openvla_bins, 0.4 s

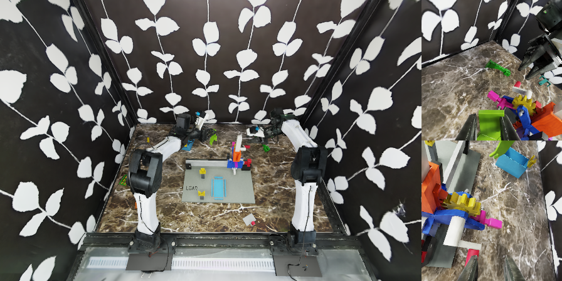R 209 -8 936, -77 31 57, -11 -93 35, 25. L 11 -46 910, 86 -11 50, 51 34 -79, 23. Camera 883, 1 -63 -77

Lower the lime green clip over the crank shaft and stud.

127 129 128 128 126 128 68 160 140 129 158 171 151 0
